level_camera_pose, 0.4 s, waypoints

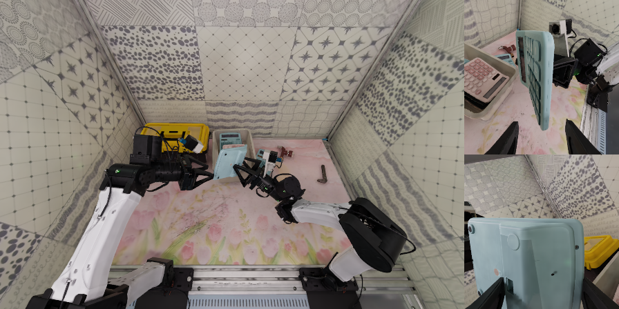R 33 504 370, -80 -32 51, 33 47 82, 78. L -80 457 303, 85 43 30, 43 -26 -87, 50. Camera 799, 0 77 63, 100 0 0
R508626343420468551533547582078 L480614326585543530543474413050

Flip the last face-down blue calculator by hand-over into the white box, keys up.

R508626343420468551533547582057 L482612328572545553564487425050
